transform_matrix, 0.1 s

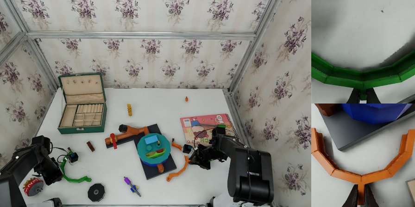R 242 -248 20, 7 56 -83, 99 -15 -1, 9. L 165 362 18, -1 -1 -100, -76 -65 1, 9. Camera -113 -62 867, 65 -1 -76, 0 -100 2
right matrix: 0.128 0.989 0.075 0.242 0.816 -0.148 0.559 -0.248 0.564 -0.011 -0.826 0.020; gripper: 0.009
left matrix: 0.649 -0.761 -0.014 0.165 -0.761 -0.649 -0.006 0.362 -0.005 0.014 -1.000 0.018; gripper: 0.009

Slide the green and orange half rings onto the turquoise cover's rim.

right matrix: 0.181 0.975 0.127 0.235 0.779 -0.221 0.587 -0.255 0.600 -0.007 -0.800 0.073; gripper: 0.000
left matrix: 0.596 -0.803 -0.008 0.176 -0.803 -0.596 -0.022 0.371 0.013 0.019 -1.000 0.073; gripper: 0.000
